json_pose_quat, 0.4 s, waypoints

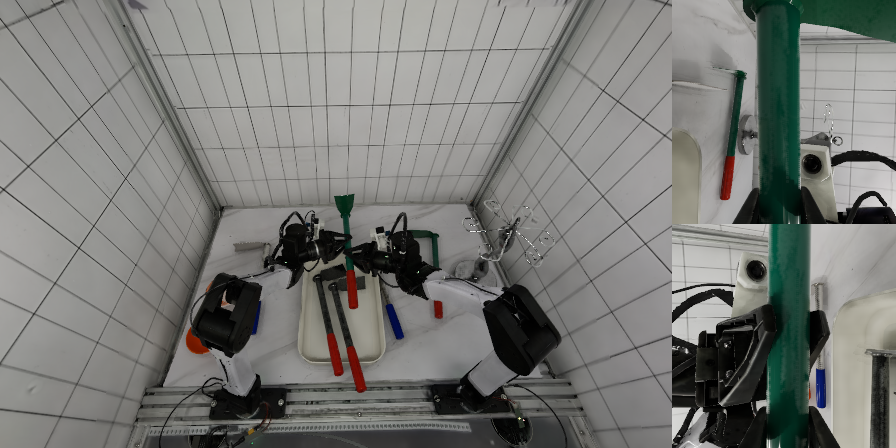R 354 18 199, 39 88 -25, -3 -26 -96, 22. L 410 19 197, 40 -91 -14, 4 -13 99, 22. Camera -106 59 896, 64 -1 -77, -2 -100 -1
{"right": {"position": [0.354, 0.018, 0.199], "rotation": [0.592, -0.781, 0.132, -0.151], "gripper": 0.022}, "left": {"position": [0.410, 0.019, 0.197], "rotation": [0.641, 0.739, 0.150, 0.141], "gripper": 0.022}}

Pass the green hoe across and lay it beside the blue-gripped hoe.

{"right": {"position": [0.358, 0.018, 0.201], "rotation": [0.593, -0.778, 0.134, -0.157], "gripper": 0.000}, "left": {"position": [0.410, 0.018, 0.197], "rotation": [0.643, 0.738, 0.149, 0.141], "gripper": 0.000}}
